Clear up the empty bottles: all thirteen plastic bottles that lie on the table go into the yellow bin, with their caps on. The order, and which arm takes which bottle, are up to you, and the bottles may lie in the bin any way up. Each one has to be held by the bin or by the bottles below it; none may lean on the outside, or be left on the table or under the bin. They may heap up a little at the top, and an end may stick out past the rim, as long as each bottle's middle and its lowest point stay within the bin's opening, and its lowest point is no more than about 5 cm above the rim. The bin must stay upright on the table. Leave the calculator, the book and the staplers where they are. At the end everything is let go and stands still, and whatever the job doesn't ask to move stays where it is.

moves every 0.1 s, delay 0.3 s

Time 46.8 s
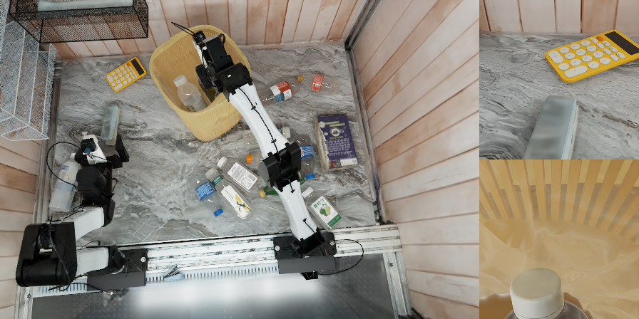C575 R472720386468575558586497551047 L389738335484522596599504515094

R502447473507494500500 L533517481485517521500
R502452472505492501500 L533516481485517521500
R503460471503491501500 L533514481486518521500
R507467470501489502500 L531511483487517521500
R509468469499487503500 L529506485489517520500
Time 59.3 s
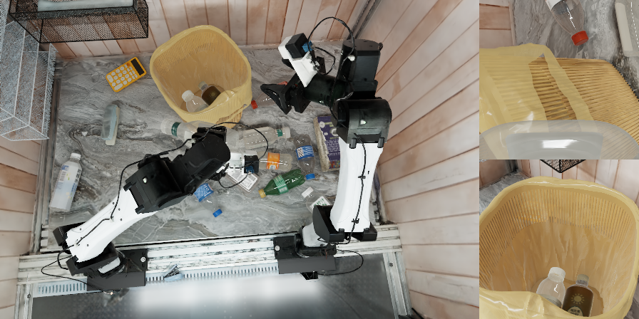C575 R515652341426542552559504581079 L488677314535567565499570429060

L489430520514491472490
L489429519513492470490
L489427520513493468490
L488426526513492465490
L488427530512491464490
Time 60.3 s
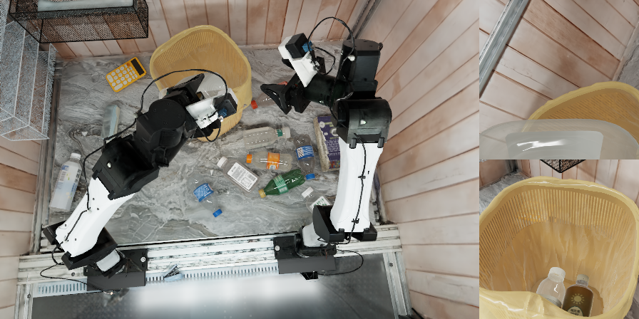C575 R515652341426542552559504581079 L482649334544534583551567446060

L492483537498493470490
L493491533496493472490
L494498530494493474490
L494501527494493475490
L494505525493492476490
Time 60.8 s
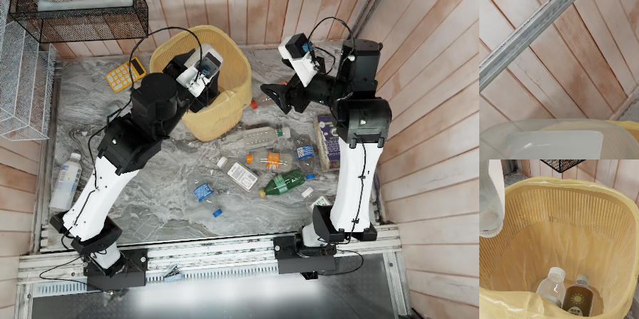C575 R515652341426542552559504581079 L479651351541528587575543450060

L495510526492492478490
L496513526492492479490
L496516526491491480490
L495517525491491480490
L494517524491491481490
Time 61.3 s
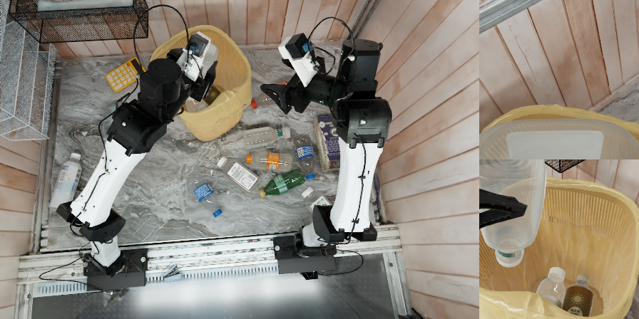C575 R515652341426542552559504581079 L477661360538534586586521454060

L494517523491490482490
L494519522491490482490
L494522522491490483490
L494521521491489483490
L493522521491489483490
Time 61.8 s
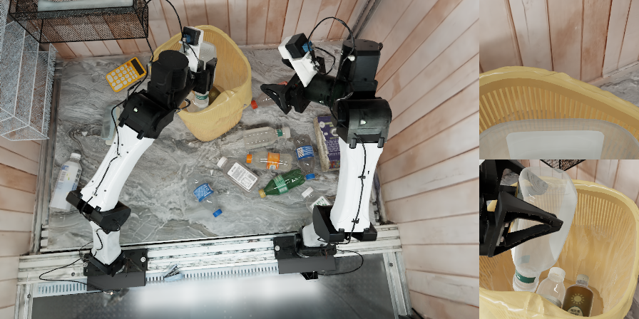C575 R515652341426542552559504581079 L475678370533545583593497465060

L494525521491488484490
L494525521491488484490
L494525520491488484490
L494523520492489484490
L495510516496491487490
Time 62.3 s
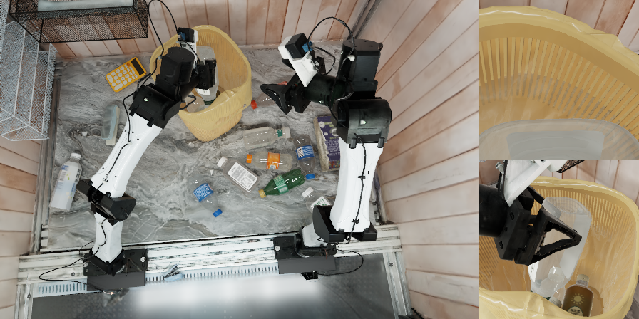C575 R515652341426542552559504581079 L473692376530554579595479478060

L496504514498492489490
L497500513499493490490
L497499513500494491490
L496495513501495492490
L496493512502496493490
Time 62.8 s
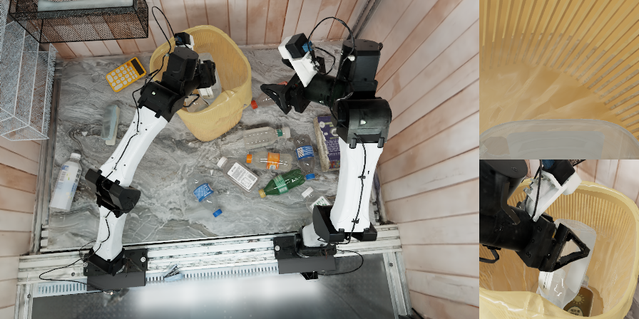C575 R515652341426542552559504581079 L471707380527562573594466495060

L496490512503496494490
L497489511504496494490
L498488511504497495490
L498487510504497495490
L497489511504498496490
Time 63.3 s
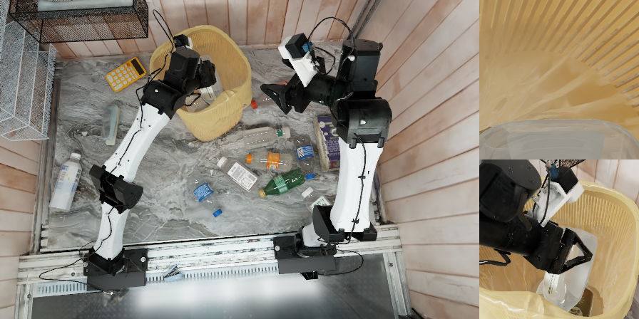C575 R515652341426542552559504581079 L470712382526565571593462501060

L496490511504497496490
L496488511504498496490
L497485510505498496490
L498483509506498496490
L498481508506499497490
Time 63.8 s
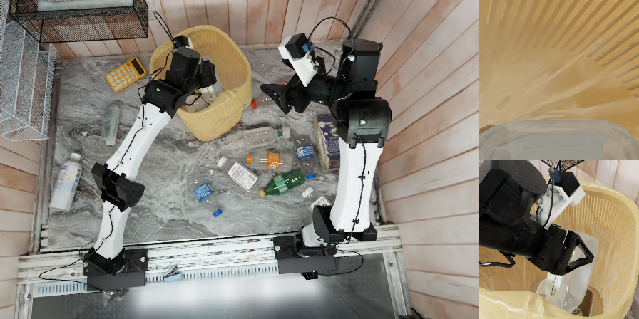C575 R515652341426542552559504581079 L470715383526566570592461503060

L498481508506499497490
L498481508506499497490
L499482508506499497490
L500485507505499497490
L500489505504499498490
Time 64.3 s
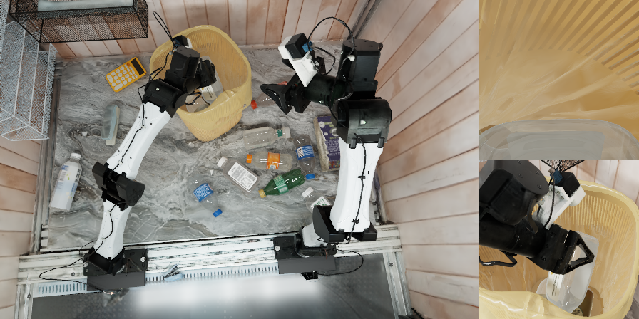C575 R515652341426542552559504581079 L470715384526566570592460504060

L501493503
L500498501
hold
hold
hold
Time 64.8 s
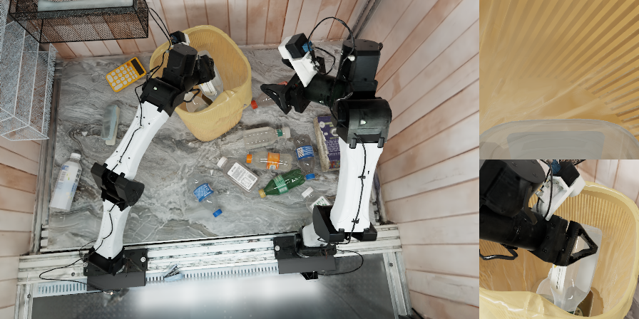C575 R515652341426542552559504581079 L470711386527562573590457503060

hold
hold
R497510497496502496509 L500501499500500501521
R493520493493503493509 L500501499500500500521
R490531488488506489505 L496491498503502503517
R488538484485507487500 L492481497505503506500
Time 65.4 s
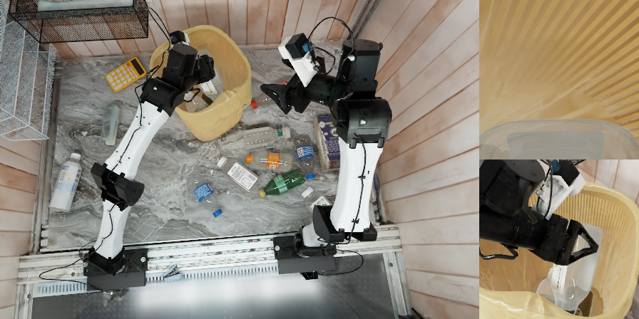C575 R515652341426542552559504580081 L470711386527562574590457503062

R488537482485508487500 L491465495510506509500
R488537481485507487500 L490448494514509510500
R487537481485507488500 L492436490517512510500
R486536481486506488500 L495431487518514509500
R488535481487506489500 L495433481516516508500
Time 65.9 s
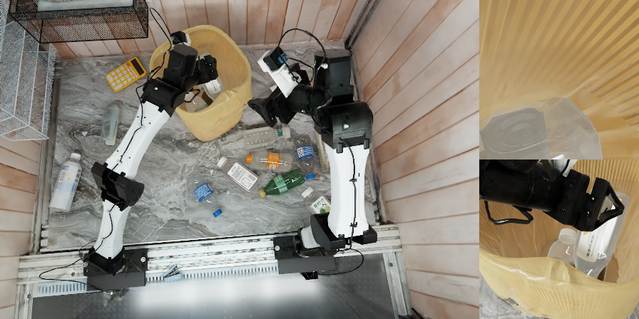C575 R509662336433557547562507578088 L469711386526562574592462500080

R489531482488506489500 L495440476512518508500
R494524487491506491500 L495455477508516507500
R493522487492506491500 L490461474506516506500
R492524486491505491500 L485462470504516506500
R492522486492504492500 L484465469503514505500
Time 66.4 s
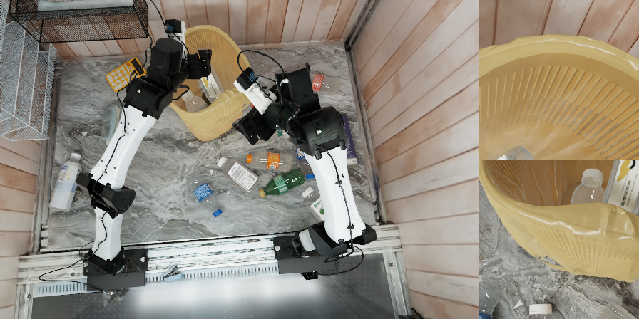C575 R500675328443573538564511576088 L467691383532550580594472480080

R491525484491504491500 L481463467503514504500
R490529484491505490500 L480467464502514504500
R493523486492504492500 L487478470501512504500
R492524486492505491500 L486481468500513504500
R490526486492505490500 L486482466500514504500
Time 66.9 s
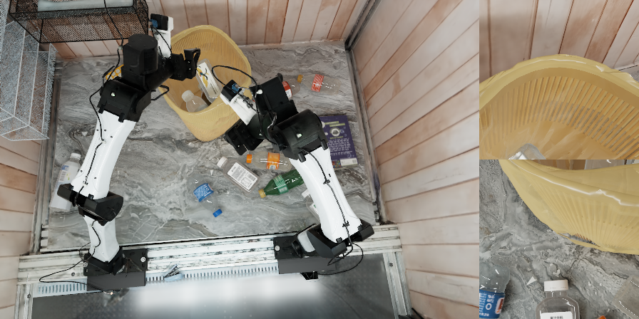C575 R495684323451581531566512574088 L461678376540547578592478466080

R485534481490505488500 L482483462500516504500
R483539480488504487500 L478478459501516504500
R485542483487506486500 L478475457502516503500
R486543485488506486500 L481475456502517503500
R486542483488506486500 L482479455502517503500
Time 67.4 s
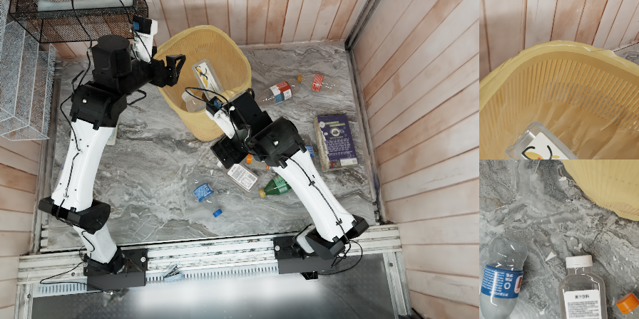C575 R488692315459588524568512572088 L453671367547548574588482456080

R486541483488506486500 L483483455501517502500
R486541484488506486500 L482484455501517502500
R487543485487507485500 L483484454502517502500
R488544485487507484500 L483484453502517501500
R488544485487508484500 L484483452503517501500
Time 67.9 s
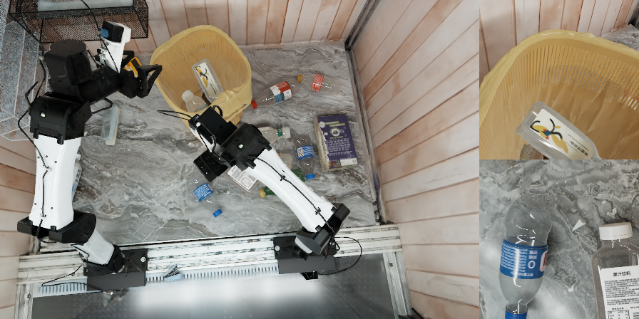C575 R479707307472595511572513568088 L441661355556546569581486443080

R489543486488508484500 L484482452503516500500
R490539488489508485500 L486482453504515500500
R494527492492506488500 L493485461503513499500
R494522494493505490500 L495484465504511499500
R496518494494504491500 L495484469504509499500
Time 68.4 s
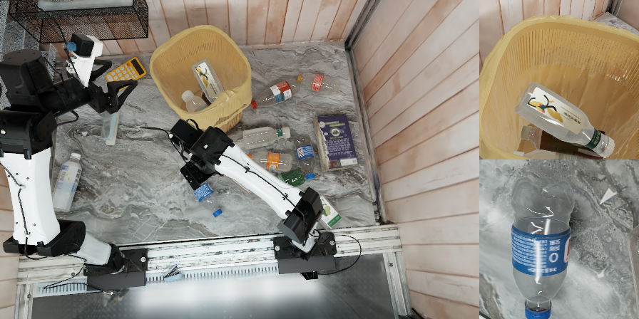C575 R472722302486599498577512562088 L432656345563544564575489434080

R496519493494503491500 L493484471504507499500
R498517493495502491500 L495485474504506499500
R499515493495501492500 L498486475504506499500
R499512494496501493500 L499487477503506499500
R500511494496501493500 L499488478503505499500
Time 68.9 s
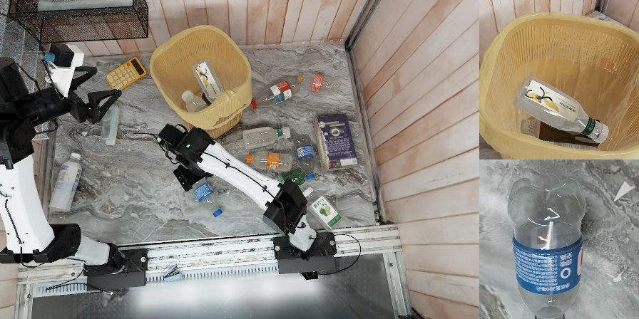C575 R468731301494600492581509558088 L426653338566542562571492430080

R500512493496501493500 L499488479503505498500
R502510494496500493500 L502492482502505498500
R502510494496500493500 L501493483501504498500
R501510494496500494500 L500494484501504499500
R502509494496500494500 L500495485501504499500
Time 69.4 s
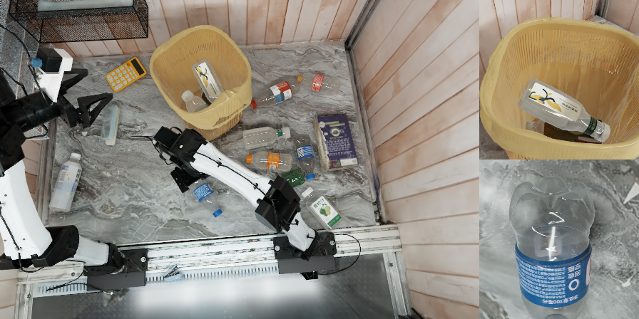C575 R466735301498599490582507557088 L423649335566540563571495430080

R503508493496500494500 L502495485500504499500
R503506494497500495500 L505494485500504499500
R504505494497500495500 L506494486501504499500
R504504494497500495500 L505496487500504498500
R504504494497500495500 L505497488500504498500
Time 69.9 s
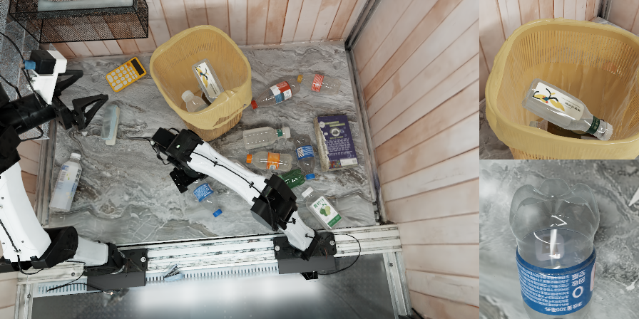C575 R465736301499599489582507556088 L421649334566540564571495430080

R504504495497500495500 L505497488500504498500
R503503496498500497500 L504497489500504499500
R503501498 L503498492
L502500496
hold
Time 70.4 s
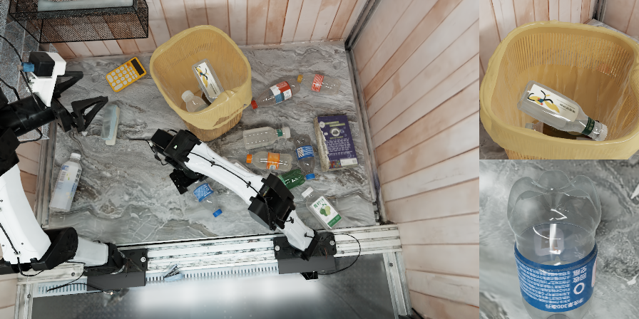C575 R466737300503599487582505556088 L422648332567538563570495429080

hold
hold
L499500502
L499501503
L499502503
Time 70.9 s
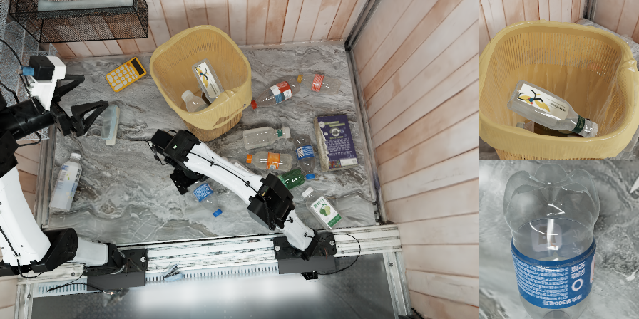C575 R466737299504599486583505556088 L423647330569538561568494427080

L499502503
L500503503
L500503503
L500503503
L500502503
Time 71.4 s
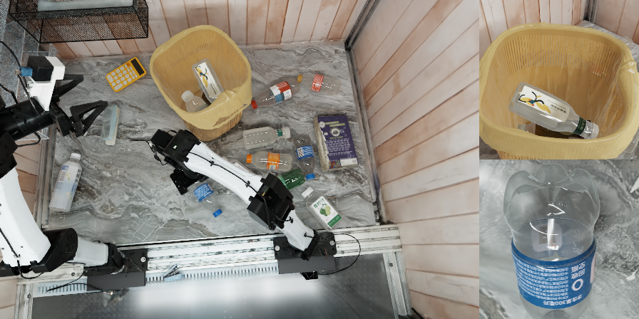C575 R466737299504599486583505556088 L423647330569538562568495427080

L500502503
L500502502
hold
hold
hold
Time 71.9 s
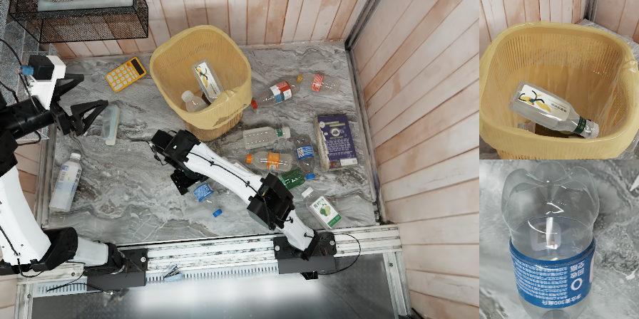C575 R467738299504599486583505556088 L423648331569539561568494427080

R495509502499500499500
R491520504498500497500
R488532505497500496500
R485543506496500494500
R487548505495500493500
R488544504496500494500
R490532502497500496500 L500498499
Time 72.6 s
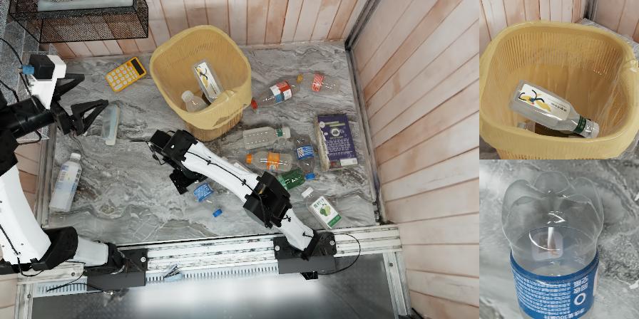C575 R465742300506599484583504556088 L423648331569539561568494427080

R492526501498500497500 L500498499
R493523500 L500498499
R495524499498500498500 L500498499
R497523498498500497500 L500498499
R500524496497500496500
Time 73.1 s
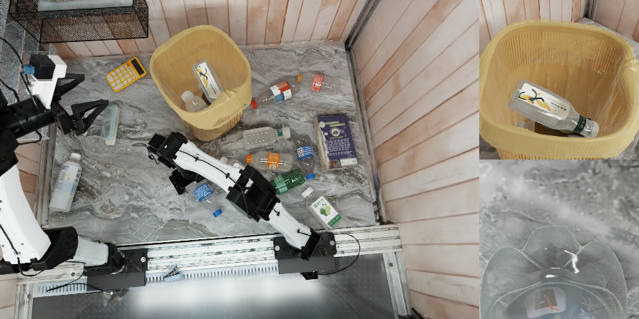C575 R463755301512597480583501556088 L423648331569539561568494427080

R502524495497500495500
R503523494497500495500
R504522494498500495500
R505521494497500495500
R505520493497499495500
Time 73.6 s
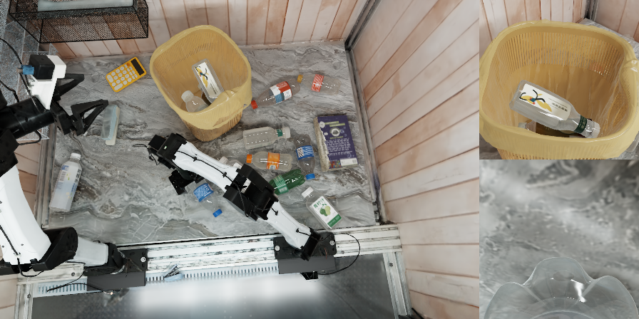C575 R462759301512597480583501556088 L423648331569539561568494427080

R504517495498499496500
R504516495498499496460
R503514496498500496460
R502512496498500497465
R501512496498499497478
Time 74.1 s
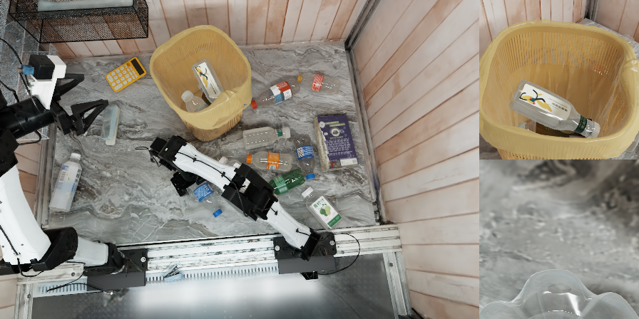C575 R463762300514597479583501556079 L423648331569539561568494427080

R502512496498499497478
R502511497498500497478
R502511497498500497490
R501511497499499497490
R501511497498500497490
R502511497498500497490
R502511497499500497490
R502511497499500497490
R502511497499500497490
R502511497499499497490
R501492498499499498490
R501473500500499499490
R499455504504499503490
R499438507508499508490
R501429508512500512490
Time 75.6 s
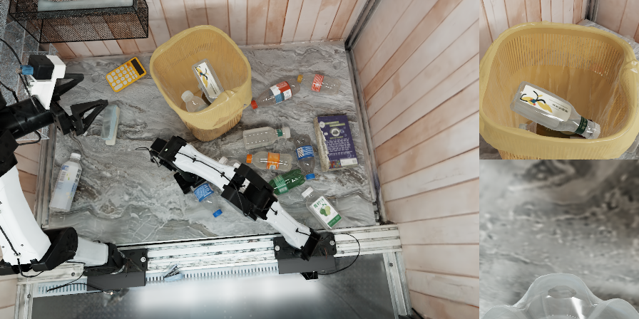C575 R463762300514597478583500556058 L423647331569538562568495427080

R500418510515500516490
R499413513518500518490
R500416514519500519490
R501421515518501519490
R502423515518502519490
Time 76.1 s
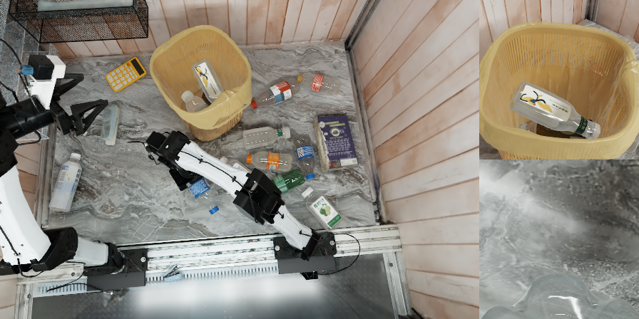C575 R461741302501599488582506556058 L423647331569538562568495427080

R501423519518503521490
R503421521518504523490
R505420523517505524490
R506419527518506525490
R505418529518505527490
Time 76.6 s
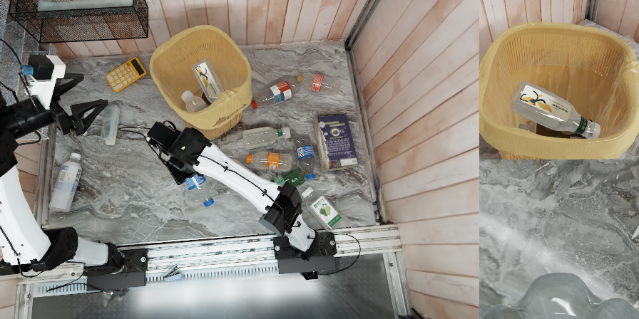C575 R460719304482598504581513557058 L423647331569538562568495427080

R505418528518505527490
R505417528518504528490
R504415527519503529490
R505414527520502529490
R505413527521501529490
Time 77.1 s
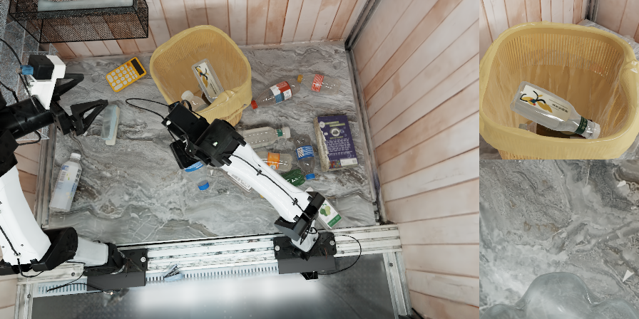C575 R463696314460589521581524553058 L423647331569538562568495427080

R503429519517500523490
R504429520519499523490
R505426522520499523490
R508420531523500525490
R508429525521500521490
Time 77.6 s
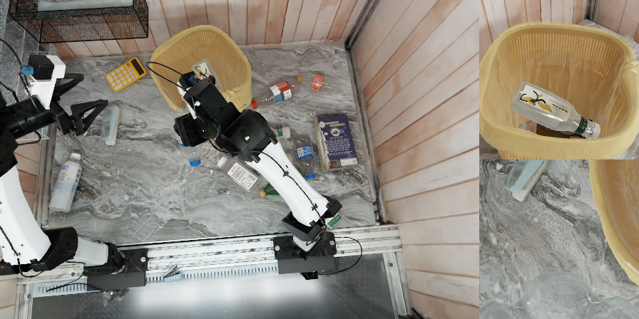C575 R465677324441573535577537553058 L423647331569538562568495427080

R507434527522500519490
R505442529522500516490
R505441535524500516490
R506449543524501513490
R505460547524501510490
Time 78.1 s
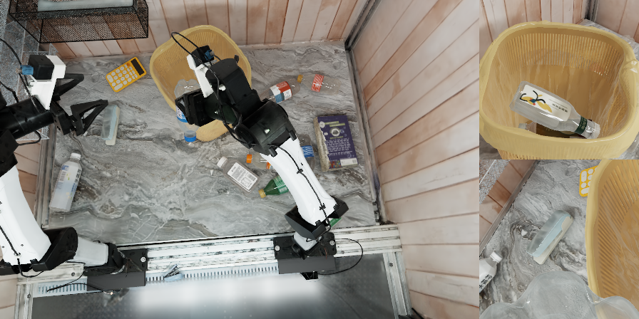C575 R467662334430555546571543556058 L423647331569538562568495427080

R502475544521500505490
R502485541519500501490
R499496536516499498490
R498503533513498496490
R496507528511498496490
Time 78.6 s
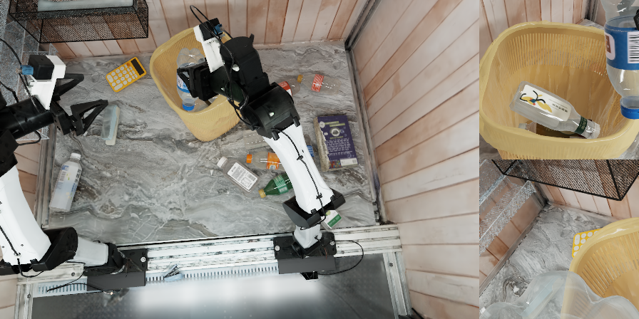C575 R469656350428541555569539561058 L423647331569538562568495427080

R495509525510498495490
R494511522509497495490
R494515521508497494490
R493519521506498493490
R493522520505498493490
